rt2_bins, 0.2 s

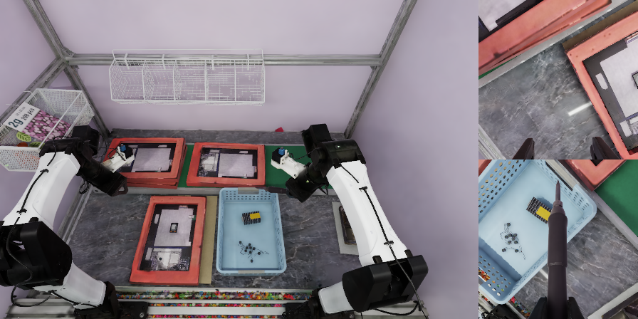R 279 -218 246, 20 26 -95, 71 -70 -4, 13. L 329 323 185, 21 -13 -97, -50 -87 1, 47. Camera -108 -61 873, 63 0 -78, 0 -100 1

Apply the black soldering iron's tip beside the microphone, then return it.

0 123 84 124 132 123 107 255 128 128 128 128 128 128 124
